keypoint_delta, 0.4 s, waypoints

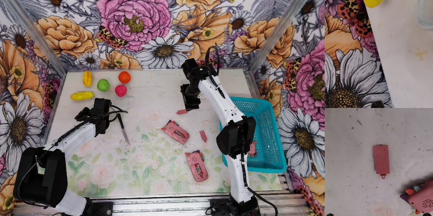R 124 724 426, -12 99 9, 16 10 -98, 80. L -374 733 349, -77 50 40, 43 86 -26, 0. Camera 843, 1 88 48, 100 -1 0

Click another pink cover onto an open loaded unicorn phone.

R486560523479511470496488464 L500500500500500500500500500
